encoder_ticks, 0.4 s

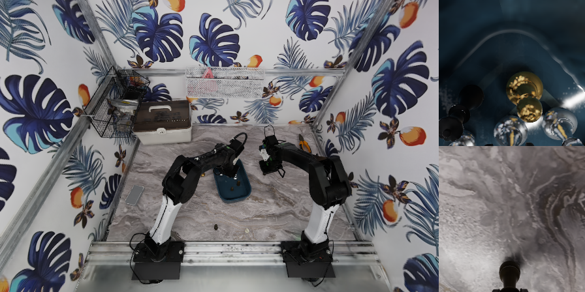R joints 17 110 74 -43 0 0, 375 -193 45, 18 5 -98, 28 -96 0, 14. L joints -41 127 98 -50 -2 -9, 364 8 38, 16 -10 -98, -52 -86 0, 24. Camera -127 58 887, 62 0 -78, 0 -100 0
2242,3294,2892,1560,2051,2048,14,1587,3489,3164,1479,2026,1948,24

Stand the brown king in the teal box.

2308,3216,3011,1366,2067,2123,10,1592,3442,3284,1319,2028,1951,30
